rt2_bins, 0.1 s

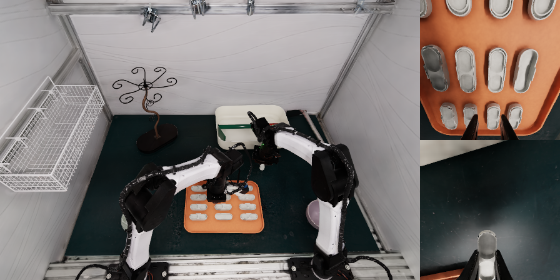R 401 -176 65, 17 -7 -98, -26 -97 2, 18. L 239 39 71, -1 1 -100, -100 1 1, 26. Camera -142 77 865, 65 -3 -76, -3 -100 1

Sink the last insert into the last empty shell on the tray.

0 123 132 128 128 127 138 222 130 139 128 128 128 128 181
